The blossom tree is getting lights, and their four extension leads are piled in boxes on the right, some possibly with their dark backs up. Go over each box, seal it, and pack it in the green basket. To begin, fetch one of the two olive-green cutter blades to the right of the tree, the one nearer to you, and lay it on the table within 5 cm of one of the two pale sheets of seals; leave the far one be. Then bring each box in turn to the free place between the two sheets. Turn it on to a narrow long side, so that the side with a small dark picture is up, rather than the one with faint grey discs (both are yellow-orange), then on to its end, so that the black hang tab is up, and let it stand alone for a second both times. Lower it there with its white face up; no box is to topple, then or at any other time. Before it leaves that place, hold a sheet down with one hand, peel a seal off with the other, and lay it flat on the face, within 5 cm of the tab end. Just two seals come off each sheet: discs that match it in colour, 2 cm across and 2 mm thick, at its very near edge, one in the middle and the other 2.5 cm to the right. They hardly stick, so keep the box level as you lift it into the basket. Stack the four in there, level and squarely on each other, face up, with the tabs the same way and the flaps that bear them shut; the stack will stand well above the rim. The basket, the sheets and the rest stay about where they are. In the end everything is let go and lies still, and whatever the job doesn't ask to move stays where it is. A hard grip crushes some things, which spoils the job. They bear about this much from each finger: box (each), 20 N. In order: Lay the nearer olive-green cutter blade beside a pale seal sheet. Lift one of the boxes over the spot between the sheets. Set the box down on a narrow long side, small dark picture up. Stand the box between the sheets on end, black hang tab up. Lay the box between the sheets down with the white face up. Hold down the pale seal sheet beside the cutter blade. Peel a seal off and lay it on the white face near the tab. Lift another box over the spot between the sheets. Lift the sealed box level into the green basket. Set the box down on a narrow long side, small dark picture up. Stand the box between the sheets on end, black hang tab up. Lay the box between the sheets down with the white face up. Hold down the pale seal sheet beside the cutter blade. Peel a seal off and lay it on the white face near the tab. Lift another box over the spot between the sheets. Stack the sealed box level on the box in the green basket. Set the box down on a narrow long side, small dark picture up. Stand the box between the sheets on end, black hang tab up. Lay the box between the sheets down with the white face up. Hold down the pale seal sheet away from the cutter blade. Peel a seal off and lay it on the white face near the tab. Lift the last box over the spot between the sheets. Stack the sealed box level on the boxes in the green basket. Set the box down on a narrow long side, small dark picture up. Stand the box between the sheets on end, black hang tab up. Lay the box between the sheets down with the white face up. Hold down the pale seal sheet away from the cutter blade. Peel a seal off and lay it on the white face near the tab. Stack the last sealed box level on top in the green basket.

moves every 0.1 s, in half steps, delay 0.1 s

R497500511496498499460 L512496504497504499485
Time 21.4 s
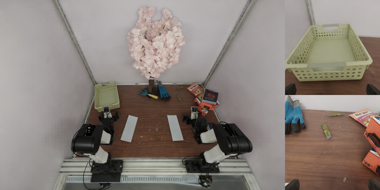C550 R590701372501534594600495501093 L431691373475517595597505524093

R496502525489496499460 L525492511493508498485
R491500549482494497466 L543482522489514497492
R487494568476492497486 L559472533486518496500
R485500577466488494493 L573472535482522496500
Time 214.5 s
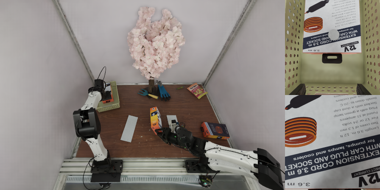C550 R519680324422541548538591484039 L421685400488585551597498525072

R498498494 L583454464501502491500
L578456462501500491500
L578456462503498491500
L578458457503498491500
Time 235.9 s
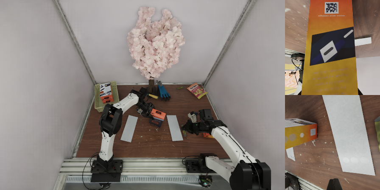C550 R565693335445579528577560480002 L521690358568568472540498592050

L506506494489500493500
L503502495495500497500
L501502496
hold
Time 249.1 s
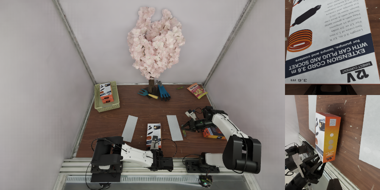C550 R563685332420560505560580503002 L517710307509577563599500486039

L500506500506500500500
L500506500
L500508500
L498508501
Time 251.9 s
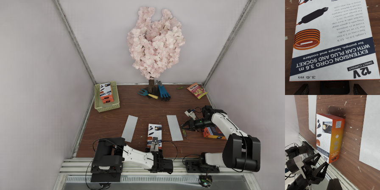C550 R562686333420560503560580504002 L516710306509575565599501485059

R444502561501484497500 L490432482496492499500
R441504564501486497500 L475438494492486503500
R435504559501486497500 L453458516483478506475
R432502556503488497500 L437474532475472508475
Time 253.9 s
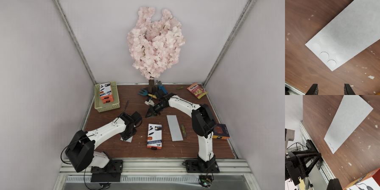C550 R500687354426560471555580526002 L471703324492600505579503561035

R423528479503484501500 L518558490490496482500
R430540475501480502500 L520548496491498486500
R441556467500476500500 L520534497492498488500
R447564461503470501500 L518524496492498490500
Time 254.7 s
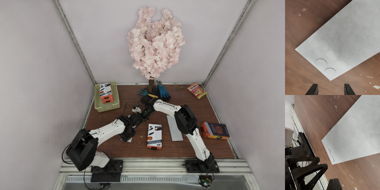C550 R482702345435562455549579538002 L472710324499600503578499562035

R475530470500478506500 L504514488490498495500
R473532471500480506500 L504510492494498496500
R477532468499482504500 L503504497
R484524472499486503500
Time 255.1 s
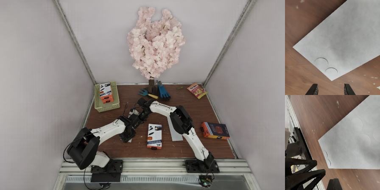C550 R479707342438561451544579543002 L473712323501600499578500563035

R486518477499488504500
R485514482499488504500
R485518482497488505500
R484522478497488503500
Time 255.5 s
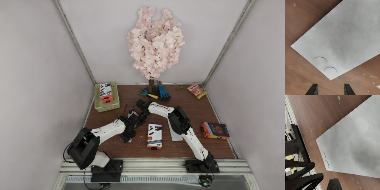C550 R477709341440561449542579545002 L473712323502600499578500563035

R487524473496488501500
R490516476496490501500
R489512480497492503500
R490510482497492503500
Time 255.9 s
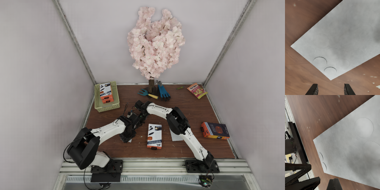C550 R476712339442562446541579546002 L473712323502600499578500563035

R491510484497494503500
R492510484497494503500
R492508484497494503500
R492508484497494503500
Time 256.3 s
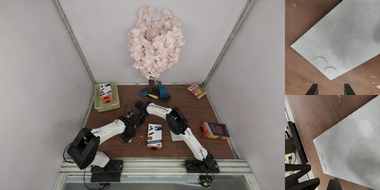C550 R476712340442562446540579547002 L473712323502600499578500563035

R492508484497494503500
R492508484497496503500
R493506485
R497504491
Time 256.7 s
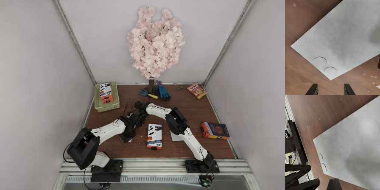C550 R475712338443561445539579547002 L473712323502600499578500563035

R501504496
R504506499
R504508501
R503506501
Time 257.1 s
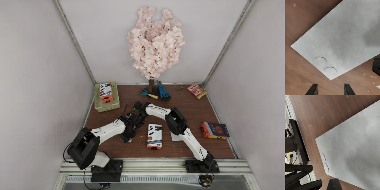C550 R475712337443560444538580546002 L473712323502600499578500563035

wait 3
R503502501 L498504501
R503504501 L496508501
R503504501 L496514501
R501504502 L497518505
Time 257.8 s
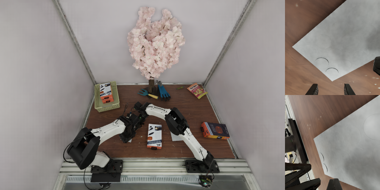C550 R475713337443560444539580546002 L472713322501600498577500563035

R500506500 L501518508
R500510500 L503514509
R502516499499500496500 L505510509
R504520499 L507506508
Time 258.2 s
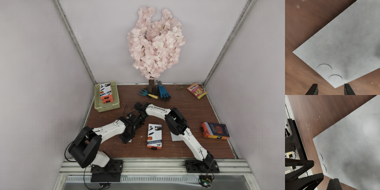C550 R475714337443560444538580546002 L471716322500600497577501564035

R504520499498500494500 L506504506
R504518501 L506504506
R504512501 L506504504
R503510501501500496500 L505506503
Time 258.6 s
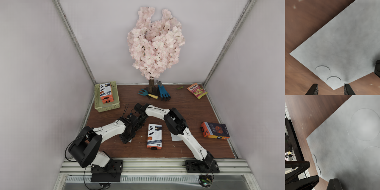C550 R476717336444560443540580545002 L472716323501600498577501564035

R504514501 L505506503
R504514501 L505508503
R503514503 L506510504
R503514503 L505510503
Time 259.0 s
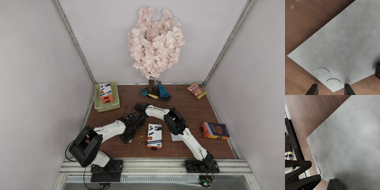C550 R476717336444560443540580544002 L472717323501600498577501564035

R505514503 L505508503
R503514503 L505506503
R503514503 L506502504
R503514503 L505502503
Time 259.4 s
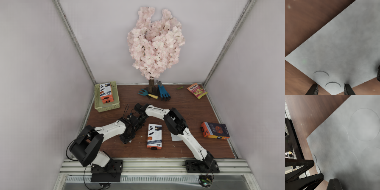C550 R476717336444559442540581544002 L472718323501600498577501564035

R503514503 L505502503
R504512505 L505502503
R503512503 L503502503
R503510503
R503510503
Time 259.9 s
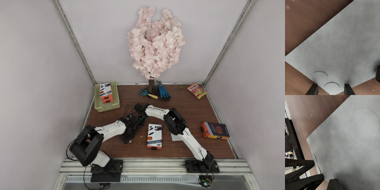C550 R475717336444559442539581544002 L472718323501600498577500564035

R503510503
R503510503
R505510503 L503500501500500500480
R505510503 L502500499500500500480
R505510503 L497500497499500503489
R504510501 L495500491
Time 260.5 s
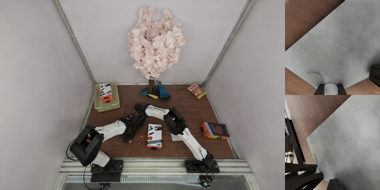C550 R475717336444559442539581544002 L473718324503600500577498563018

R504510501 L495500491
R504510501 L496500493
R505510503 L496500493497498503507
R504510501 L496500493
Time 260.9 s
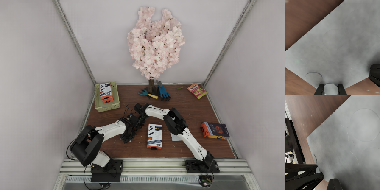C550 R475717336444559442539581544002 L473718324502600500578498563018

R504510501 L496500493
R504510501 L496500493
R505510503 L496496493
R505510503 L496492493
R504510501 L496486493
R504510501 L496478495
R504510501 L499466498
R504510501 L504454507
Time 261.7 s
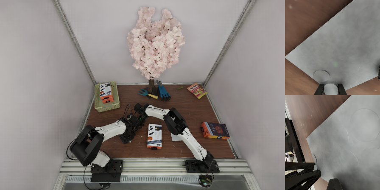C550 R475717336444559442539581544002 L471718322499600497578503563018

R504510501 L511446513506500494500
R504510501 L512442517508500493500
R504508501 L511450515508500493500
R503504501 L511458513506500494500
